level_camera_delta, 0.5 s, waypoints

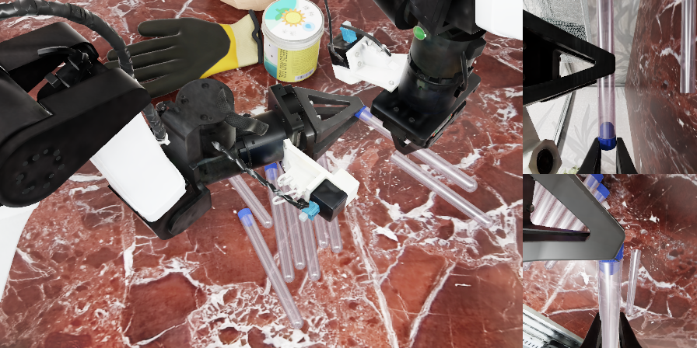R 165 586 390, -1 100 0, 67 0 74, 14. L 102 593 434, 92 2 39, -1 100 -2, 14. Camera 708, 0 86 51, 100 0 0

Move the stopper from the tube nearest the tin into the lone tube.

R501500498500500498486 L478498518500499500486
